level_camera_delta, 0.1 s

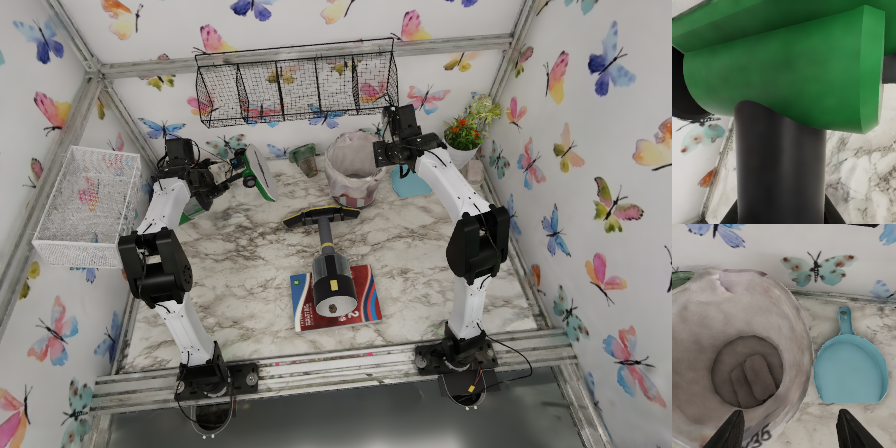R 130 731 715, -14 72 68, 98 0 21, 59. L -341 793 674, 25 73 63, 42 51 -75, 36. Camera 970, -2 84 55, 100 2 0

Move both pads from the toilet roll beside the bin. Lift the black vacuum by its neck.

R591517501502527499501 L502553544501534518464
